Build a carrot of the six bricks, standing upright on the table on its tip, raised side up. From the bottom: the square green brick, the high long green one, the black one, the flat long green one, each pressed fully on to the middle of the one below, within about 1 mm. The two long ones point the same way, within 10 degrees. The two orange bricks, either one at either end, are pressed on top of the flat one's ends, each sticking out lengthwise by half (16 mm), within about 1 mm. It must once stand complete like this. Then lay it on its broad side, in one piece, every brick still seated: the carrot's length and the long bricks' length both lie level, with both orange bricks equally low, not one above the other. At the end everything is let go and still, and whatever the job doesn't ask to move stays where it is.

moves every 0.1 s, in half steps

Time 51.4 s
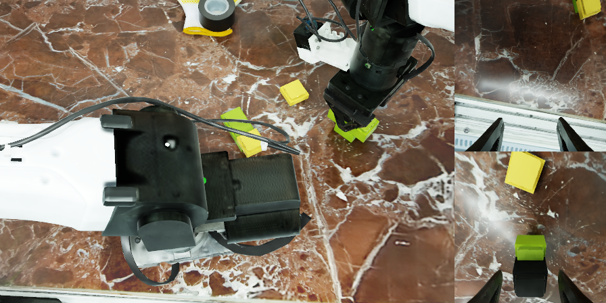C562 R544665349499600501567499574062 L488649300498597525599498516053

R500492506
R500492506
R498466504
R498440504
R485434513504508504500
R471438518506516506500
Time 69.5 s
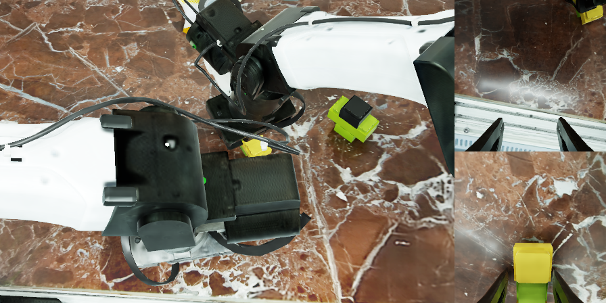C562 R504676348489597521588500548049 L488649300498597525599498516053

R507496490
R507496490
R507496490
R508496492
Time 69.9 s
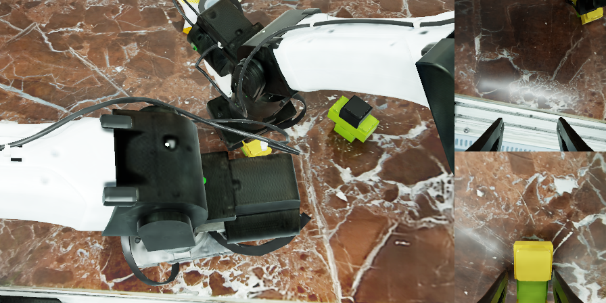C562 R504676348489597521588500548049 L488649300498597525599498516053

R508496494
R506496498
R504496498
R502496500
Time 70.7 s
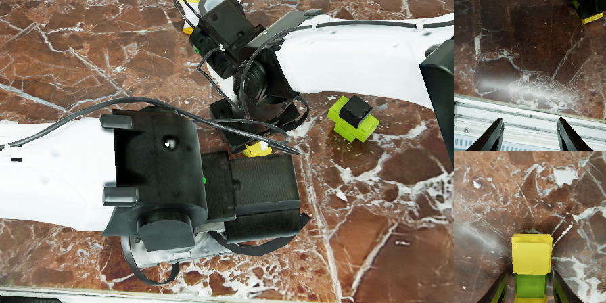C562 R505676347490597520588499548049 L488649300498597525599498516053

R498498504
R498498504
R498498504
R498498504500500500468
R498498504500500500468
R498498504500500500483
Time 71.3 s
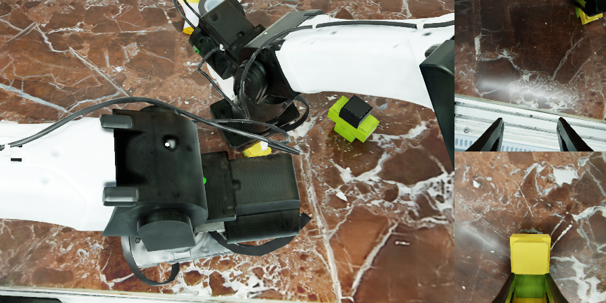C562 R505676347490597520588499548031 L488649300498597525599498516053

R496498504500500502487
R498496504500500502487
R496498504500500502487
R496472502
R494446500500496500490
R508422502500492502490
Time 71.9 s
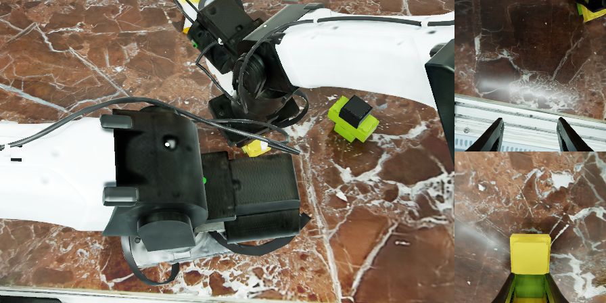C562 R505672347490597520587499548031 L488649300498597525599498516053

R524410501500488502490
R534418494498486500490
R556442493496484498490
R572462490494480496490
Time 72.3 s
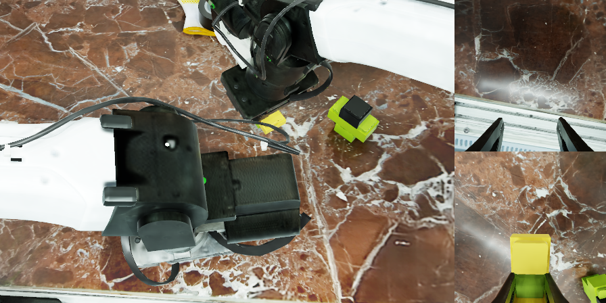C562 R510659349488597523585498553031 L488649300498597525599498516053

R581478486494476496490
R587486481492474496490 L508504506506504500500
R585490479492472496490 L515506513512510497500
R579490480492472498490 L521508519516512495500
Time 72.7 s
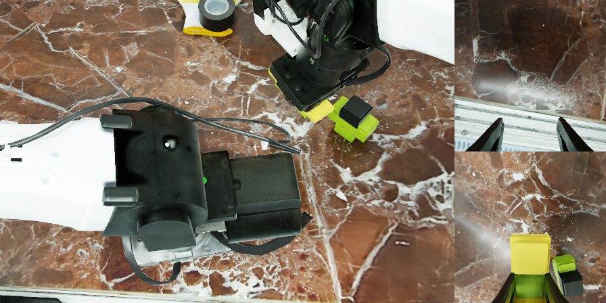C562 R524653349488597522580497560031 L489649301500596527599496515053

R579490482492472500490 L527512527522518495507
R579490480492470500490 L534514530528522494507
R573492480492472500490 L536514532530524494500
R561502481492472500490 L544516538534528494505
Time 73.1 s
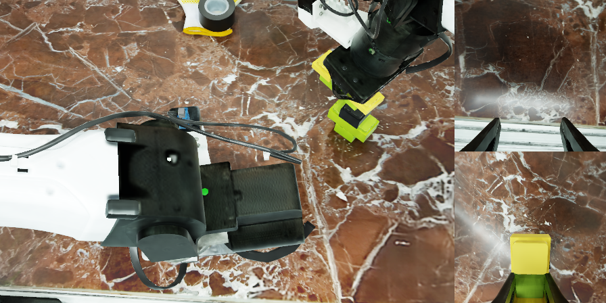C562 R538649350487597520575496566031 L493651304506593537600492505061

R551512481492472500490 L550518543540530492505
R529534484492478502490 L559518549543534490507
R511550489492484502490 L563518551545536489505
R496556494494488504490 L569514550547536487507
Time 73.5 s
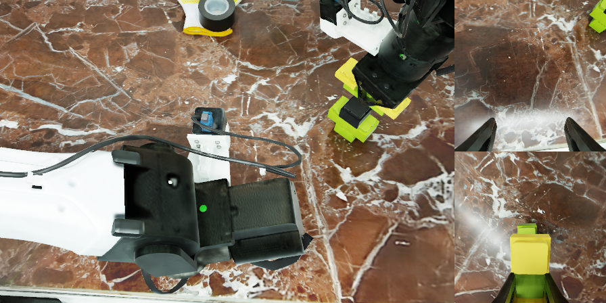C562 R545652348487598517570496572031 L498654310515584551599489488070

R488558505496492506490 L573510552549536485500
R486548507496494506490 L575508552549536485507
R486540503494496506490 L575504554549536483500
R488528499494496506490 L577500552549536481506
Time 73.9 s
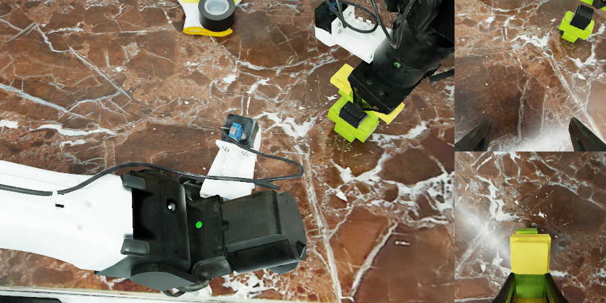C562 R545656350486597518568496573031 L505659316530572563594490467078

R490524497494496506490 L577496554551534481500
R492524492492496504490 L579492554551536479507
R492526492492498504490 L579488552549534477505
R494522492492498502490 L564478539539526480500
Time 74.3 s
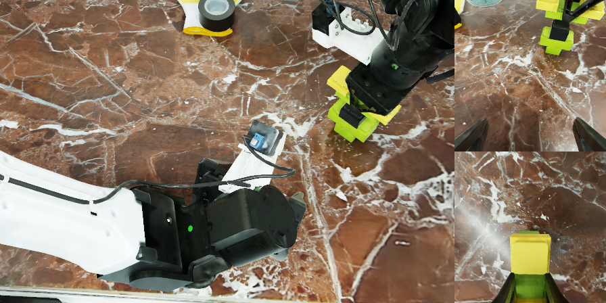C562 R544658349485597516567498574031 L513663323543558569587495451086

R496514494 L562470533535524478505
R498504498 L558468527531522478505
L549480525527520480500
L541488520523520485500
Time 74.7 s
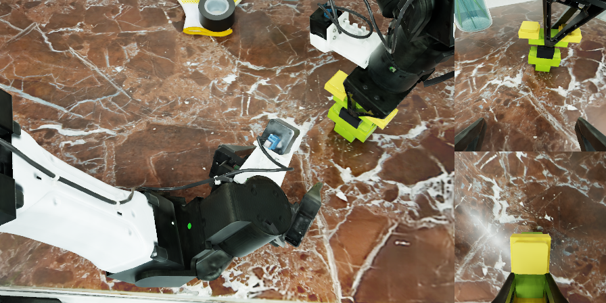C562 R543659349484598515567500574031 L519663327552546572582498442090

L535484512517516485500
L531480510515514485500
L529482508515514485500
L527490511515514487500
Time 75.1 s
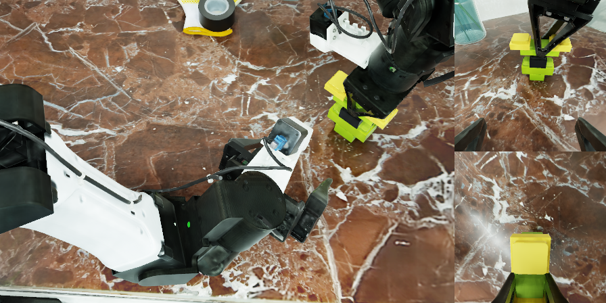C562 R543659349484598515567500574031 L522662329557540572578499438090

L525496511515514489500
L523492509513514489500
L520486505509512489500
L516484501507508490500
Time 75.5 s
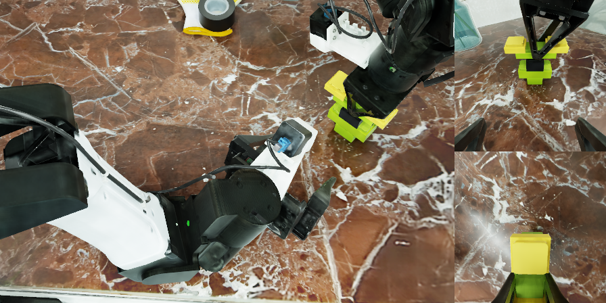C562 R543659349484598515567500574031 L524663330561536571576501435090

L512488499506506492500
L510492499504506492500
L508494500504506494500
L508496500502504494500
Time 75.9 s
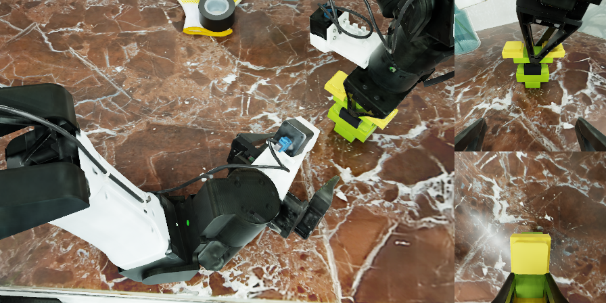C562 R543659349484598515567500574031 L525662330562534571575501434090

L504498500502504496500
L504496500
L502496500
hold
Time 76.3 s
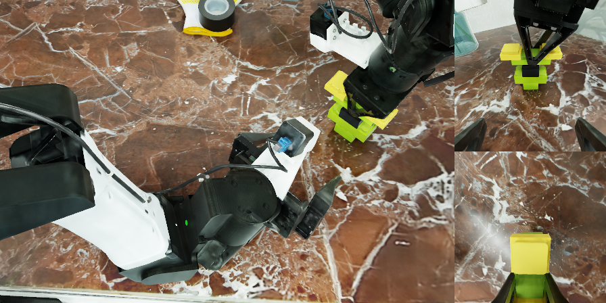C562 R543659349484598515567500574031 L525661330564533570574500433090

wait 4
R500504502
R500510504
R500508504
R500508504
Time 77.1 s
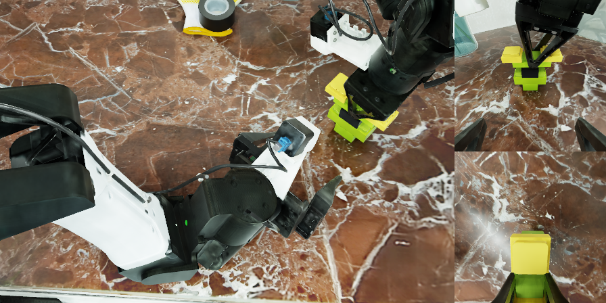C562 R543660348484598514567500574031 L526661330564532570574500432090

R498504506
R498502508
R498502508
R498502508
R498502508
R498500506
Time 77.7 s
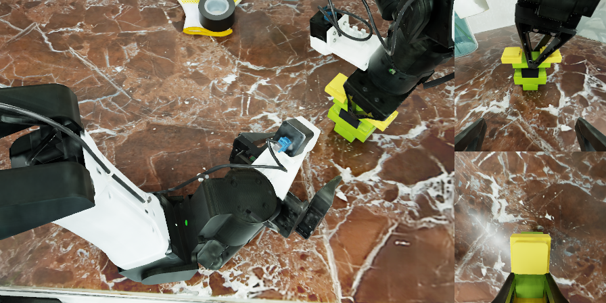C562 R543660349484598514567500574031 L525661330564532570574500432090

R498500504
hold
hold
hold
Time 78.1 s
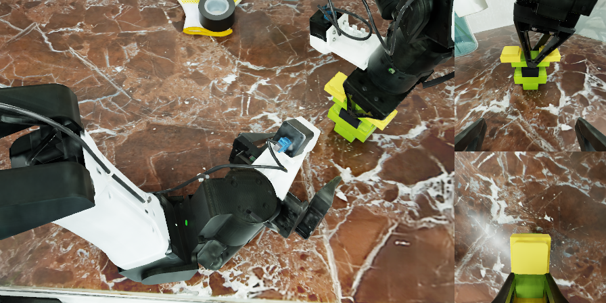C562 R543660349484598515567500574031 L525661330564533570574500432090

hold
hold
R498502502
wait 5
R500500500
hold
R500502500
hold
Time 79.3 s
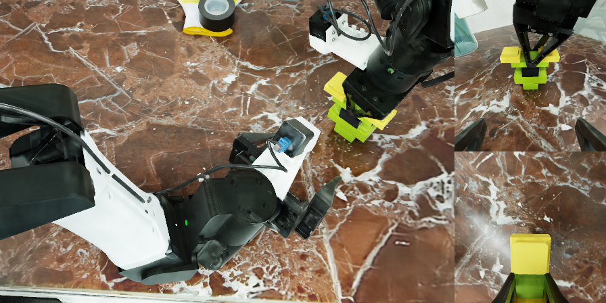C562 R543661350484598515567499574031 L525661330564533570574500432090

R502506498
R502510494
R504516492
R503520488
